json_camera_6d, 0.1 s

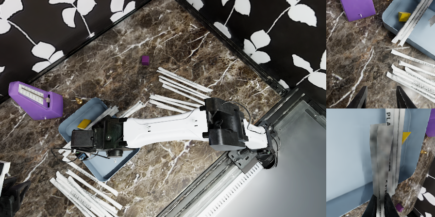R -183 67 709, -30 -12 95, -55 -79 -27, 14. L -415 216 601, 12 -29 95, 98 18 -6, 43. Camera 781, 0 -30 -96
{"right": {"position": [-0.183, 0.067, 0.709], "rotation": [-0.782, 0.599, -0.174, -0.546, -0.792, -0.272], "gripper": 0.014}, "left": {"position": [-0.415, 0.216, 0.601], "rotation": [0.154, -0.941, -0.301, 0.981, 0.181, -0.065], "gripper": 0.043}}

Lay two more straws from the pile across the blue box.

{"right": {"position": [-0.223, 0.078, 0.691], "rotation": [-0.769, 0.608, -0.200, -0.515, -0.773, -0.369], "gripper": 0.012}, "left": {"position": [-0.415, 0.216, 0.601], "rotation": [0.155, -0.941, -0.301, 0.981, 0.182, -0.064], "gripper": 0.043}}
